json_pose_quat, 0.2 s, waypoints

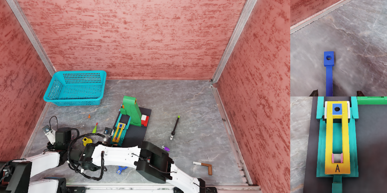R 207 97 87, 69 -18 -70, -24 -97 1, 44. L 259 406 45, 56 64 -53, 75 -66 0, 39. Camera -123 -66 882, 63 -1 -78, 0 -100 1
{"right": {"position": [0.207, 0.097, 0.087], "rotation": [0.053, 0.915, -0.109, 0.385], "gripper": 0.044}, "left": {"position": [0.259, 0.406, 0.045], "rotation": [0.199, -0.797, -0.362, -0.440], "gripper": 0.039}}

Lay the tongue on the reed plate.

{"right": {"position": [0.207, 0.097, 0.086], "rotation": [0.053, 0.916, -0.109, 0.383]}, "left": {"position": [0.255, 0.414, 0.045], "rotation": [0.219, -0.781, -0.377, -0.447], "gripper": 0.037}}
